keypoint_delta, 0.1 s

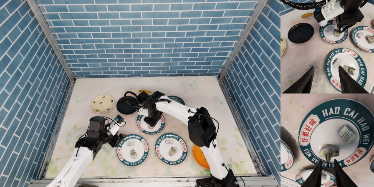R 63 847 433, 2 100 -1, 59 0 81, 28. L -117 780 347, 50 70 51, 73 -2 -69, 58. Camera 899, -1 79 62, 100 1 0

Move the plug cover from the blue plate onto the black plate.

R520450518460500484534500519 L500500500497500503504500497
